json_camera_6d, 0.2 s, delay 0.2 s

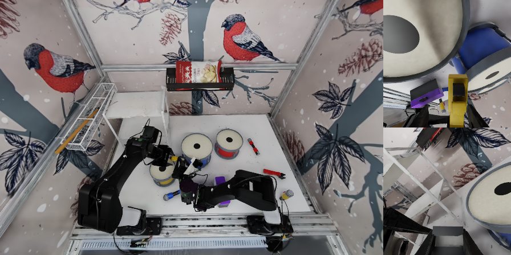R -49 162 774, -18 -73 66, 75 34 57, 32. L -102 165 793, 55 40 73, 22 -91 34, 44. Camera 879, 0 -65 -76
{"right": {"position": [-0.049, 0.162, 0.774], "rotation": [0.638, -0.600, -0.484, 0.749, 0.336, 0.571], "gripper": 0.032}, "left": {"position": [-0.102, 0.165, 0.793], "rotation": [-0.806, 0.024, 0.591, 0.222, -0.914, 0.339], "gripper": 0.044}}

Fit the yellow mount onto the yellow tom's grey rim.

{"right": {"position": [0.002, 0.175, 0.770], "rotation": [0.517, -0.775, -0.363, 0.810, 0.305, 0.501], "gripper": 0.000}, "left": {"position": [-0.119, 0.157, 0.776], "rotation": [-0.654, -0.248, 0.714, 0.470, -0.873, 0.127], "gripper": 0.044}}
